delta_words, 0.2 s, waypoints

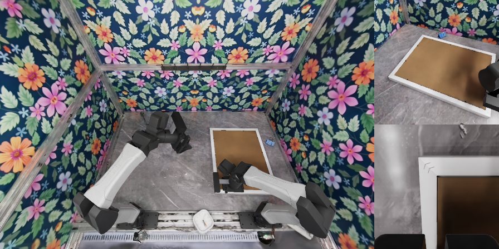R 262 861 242, 0 100 1, 2 -1 100, 0. L -7 610 378, 82 49 31, 36 -2 -93, 58. Camera 903, -1 78 63, 100 1 0

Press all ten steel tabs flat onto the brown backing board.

R right 6 down 22 away 18 tipaway 3 ccw 4 tipright 3 L right 0 tipaway 0
